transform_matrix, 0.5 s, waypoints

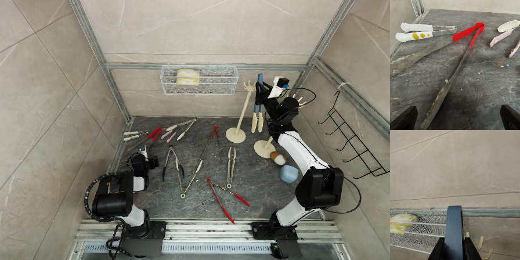R 518 -230 463, 91 30 31, 34 -93 -11, 23. L 361 356 60, 86 15 -49, 18 -98 0, 94. Camera -114 72 885, 64 0 -77, 1 -100 1
right matrix: -0.252 0.342 0.905 0.518 -0.207 -0.933 0.295 -0.230 0.945 -0.113 0.306 0.463; gripper: 0.023
left matrix: 0.481 0.175 0.859 0.361 0.085 -0.984 0.153 0.356 0.873 0.000 -0.488 0.060; gripper: 0.094

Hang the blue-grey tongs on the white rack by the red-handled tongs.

right matrix: -0.240 0.341 0.909 0.553 -0.206 -0.933 0.296 -0.225 0.949 -0.116 0.294 0.440; gripper: 0.000
left matrix: 0.480 0.176 0.859 0.361 0.085 -0.984 0.154 0.356 0.873 -0.001 -0.488 0.060
